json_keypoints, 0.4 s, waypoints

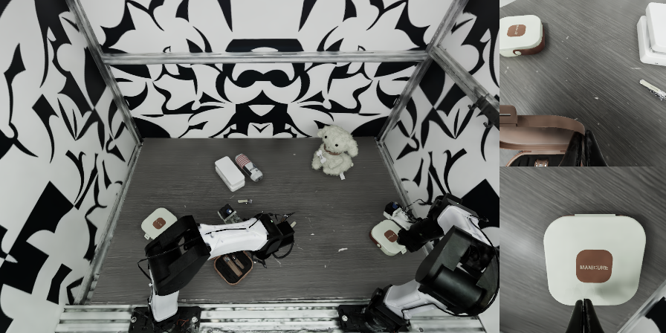R 216 -447 62, 15 9 -98, 52 -85 0, 0. L 244 120 95, 57 51 -65, 68 -73 2, 2. Camera -122 67 885, 63 -1 -78, -1 -100 1
{"right": {"points": [198.4, -457.7, 180.4, 211.0, -438.7, 62.1, 221.5, -455.7, 62.2]}, "left": {"points": [176.1, 58.6, 172.8, 251.9, 111.8, 95.7, 237.0, 127.8, 95.2]}}

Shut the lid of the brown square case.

{"right": {"points": [198.4, -457.2, 180.5, 210.9, -438.5, 62.2, 221.3, -455.6, 62.2]}, "left": {"points": [179.7, 59.4, 168.8, 254.4, 117.1, 94.0, 240.5, 131.5, 94.0]}}
